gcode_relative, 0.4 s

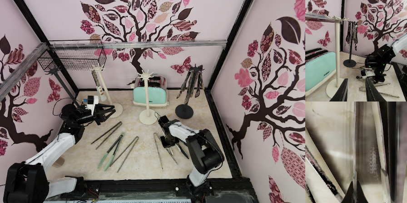R 241 -190 13, 0 0 -100, 26 -97 1, 4. L 318 114 310, 33 -95 3, -94 -32 11, 28. Camera -108 -95 883, 64 0 -77, -2 -100 -2

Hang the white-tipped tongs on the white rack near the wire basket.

T1 G91 G1 X4.2 Y5.5 Z42.9 A1.8 B-1.4 C0.0 S0.0
T2 G91 G1 X-50.4 Y-27.9 Z-8.1 A-0.5 B1.6 C-9.8 S28.6
